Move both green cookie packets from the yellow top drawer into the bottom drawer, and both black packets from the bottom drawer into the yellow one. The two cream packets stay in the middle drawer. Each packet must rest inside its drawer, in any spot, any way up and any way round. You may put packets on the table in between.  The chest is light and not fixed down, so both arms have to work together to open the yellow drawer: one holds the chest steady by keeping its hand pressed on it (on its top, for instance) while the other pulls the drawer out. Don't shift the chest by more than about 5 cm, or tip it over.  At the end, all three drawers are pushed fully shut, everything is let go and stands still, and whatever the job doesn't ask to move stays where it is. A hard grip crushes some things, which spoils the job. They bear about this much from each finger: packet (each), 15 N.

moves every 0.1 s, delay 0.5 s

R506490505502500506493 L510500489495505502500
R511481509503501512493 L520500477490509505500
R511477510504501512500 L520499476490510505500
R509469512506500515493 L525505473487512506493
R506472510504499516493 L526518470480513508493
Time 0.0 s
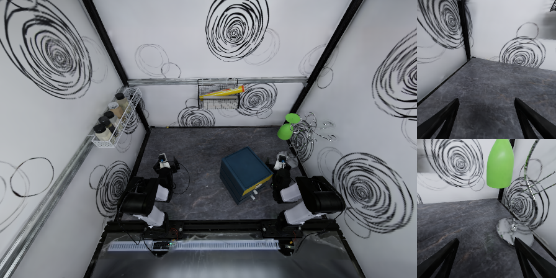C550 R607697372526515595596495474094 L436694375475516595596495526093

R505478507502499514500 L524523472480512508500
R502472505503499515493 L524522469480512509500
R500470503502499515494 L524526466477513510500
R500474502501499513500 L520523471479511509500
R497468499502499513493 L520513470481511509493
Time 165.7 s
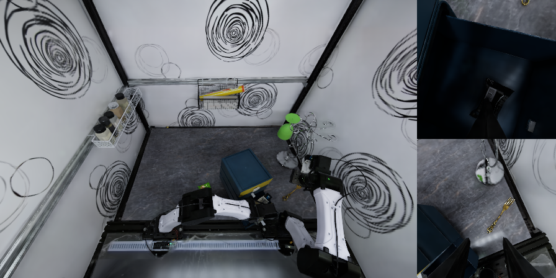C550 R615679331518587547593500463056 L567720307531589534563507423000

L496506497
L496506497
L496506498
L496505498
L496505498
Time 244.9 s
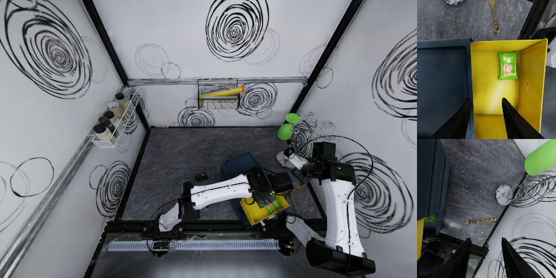C550 R610661334512588547576462553052 L563671309529593521539508408053

L520483481495503487500
L520483481495504487500
L519483483495503488500
L517484488496503489500
L514484491497502490500
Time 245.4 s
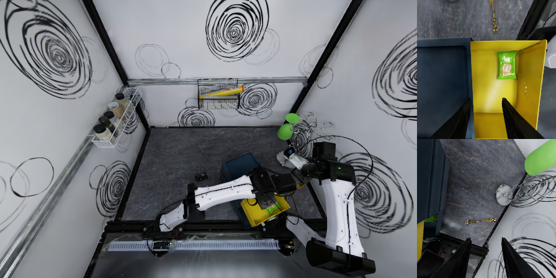C550 R610661334512588547576462553052 L563671308527594519540507409053

L511485495499501491500
L509486498500501493500
L507487500501500494500
L504488503502500495500
L502491505503499497500
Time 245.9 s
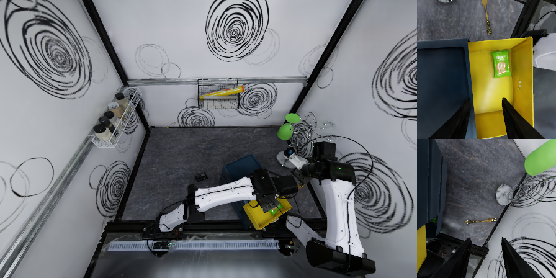C550 R610661334512588547576462553052 L566670304531594515539502408053

L499493506503499498500
L492497510504498502500
L486502516504496505500
L485505515504496506500
L486507514503496507500
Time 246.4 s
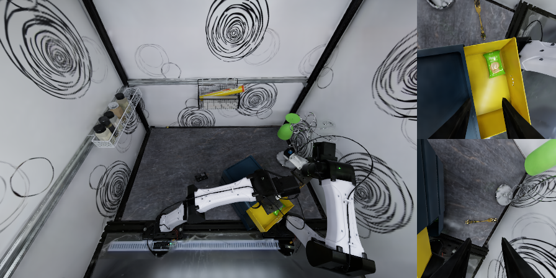C550 R610661334512588547576462553052 L570668301538592511536496407053

L488508512502497506500
L492507507501498505500
L496505502501500503500
L499504499
L501503498
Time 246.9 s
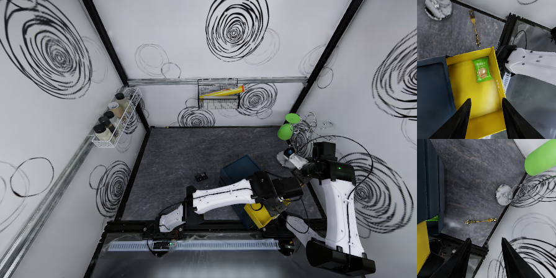C550 R610661334512588547576462553052 L571665299543590511535495406053

L502503498
L502503498
L502503498
L502503498
L502503499
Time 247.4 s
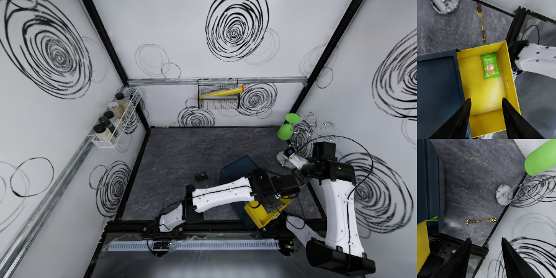C550 R610661334512588547576462553052 L568666302538591514537498407053

L502502499
L502502500
L502502500
L502502500
L502502499
L502502499
L501502500
L501502500
L501502500
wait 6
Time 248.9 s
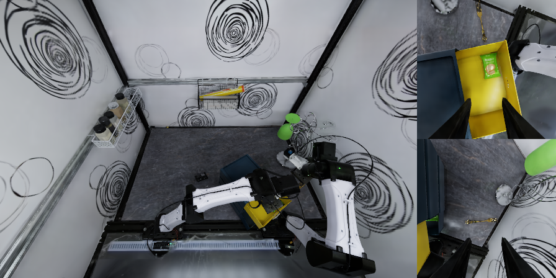C550 R610661334512588547576462553052 L568667302538592514537498407053

hold
L499499497500498499500
L497499494501496497500
L496497492502494496495
L495486490503493492495
L499474491504492487493
L498474493504492487500
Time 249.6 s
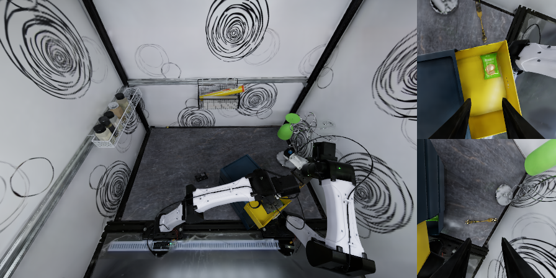C550 R610661334512588547576462553052 L569667302538592514537499407053

L498476496504491488495
L498481496504491489500
L499483498504492491500
L500483500503494493500
L501481503502495493500
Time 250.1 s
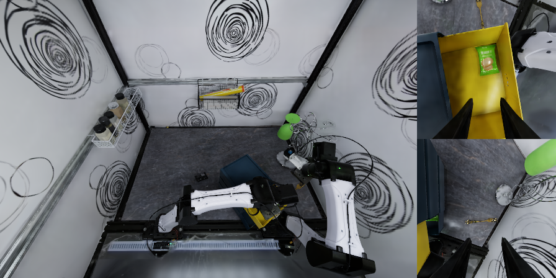C550 R610661334512588547576462553052 L566672298536592515540500408046

L500482504502496494500
L499486504502497495500
L498490504502497495500
L497496503502498496500
L498500502501498497500
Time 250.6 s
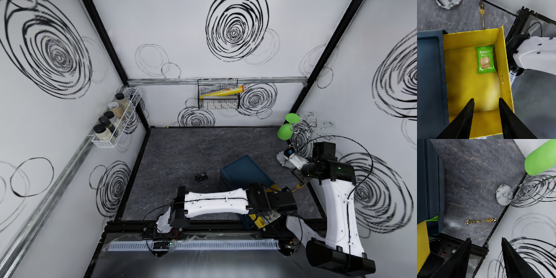C550 R610661334512588547576462553052 L566671295540589520545499411043

L500501502501498497500
L501500502501499496500
L500500502501499496500
L500499503501499496500
L501498503501499496500
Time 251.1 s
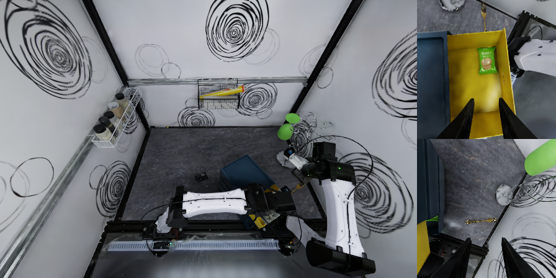C550 R610661334512588547576462553052 L565671296542588521547499412043

L501498503501499496500
L500496502501499496500
L500492502501499496500
L500489505501499496500
L500488507501499496500
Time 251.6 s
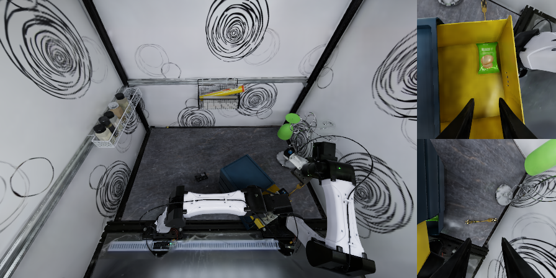C550 R610661334512588547576462553052 L565676296541589521547499412043

L499489508501499497500
L499490509
L499491511
L499491512
L499491512
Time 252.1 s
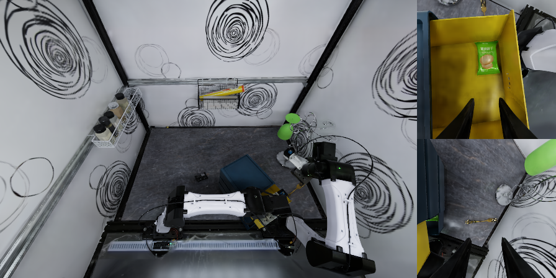C550 R610661334512588547576462553052 L566678296542588521547499412043

L500491511
L500491510
L501491510
L501491510
L500491512
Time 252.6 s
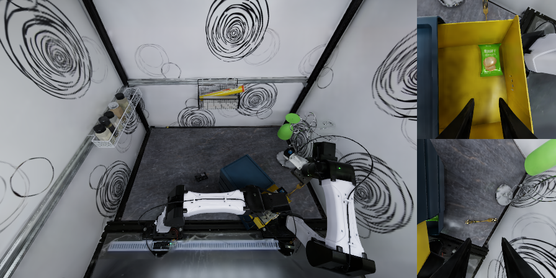C550 R610661334512588547576462553052 L566678298542588522548499412043

L500491514
L500491516
L499492518
L499492520
L499492522503498500500
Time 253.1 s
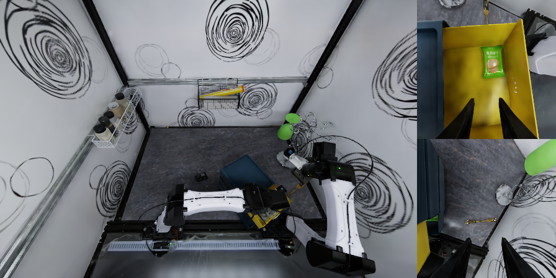C550 R610661334512588547576462553052 L566678300543588521547498412042

L498493524503498500500
L497494525503498500500
L496497524503498501500
L496498524503498502500
L495498526504497502500
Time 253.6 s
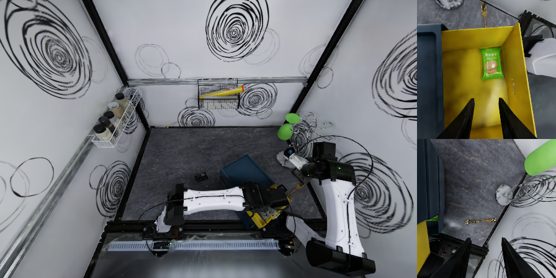C550 R610661334512588547576462553052 L567677300545587519546496411042

L495499525504497502500
L494500523504497503500
L494501522504497503500
L494501522504497503500
L494501521504496503500
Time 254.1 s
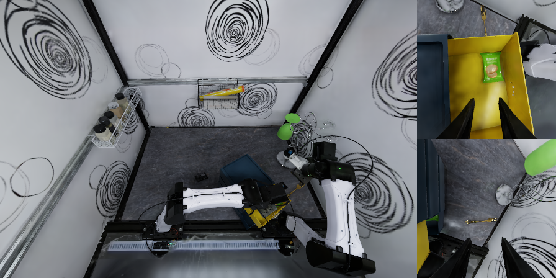C550 R610661334512588547576462553052 L568675302547587518545494411042

L494501521504496503500
L494502519504496503500
L495504514503497504500
L496505508502498504500
L497507503501499503500
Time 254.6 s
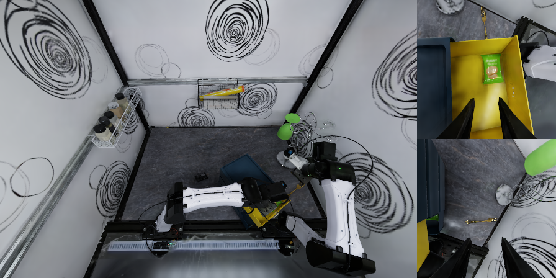C550 R610661334512588547576462553052 L568675303547586518544494411042

L498507500
L498507500
L498507500
L498507500
L498507499
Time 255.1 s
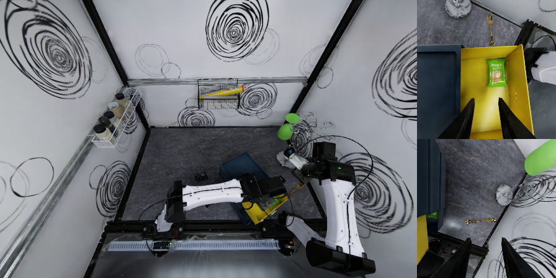C550 R610661334512588547576462553052 L567673308546586521547496412041

L498506499
L498506498
L498505498
L498504498
L498503497
L499502497
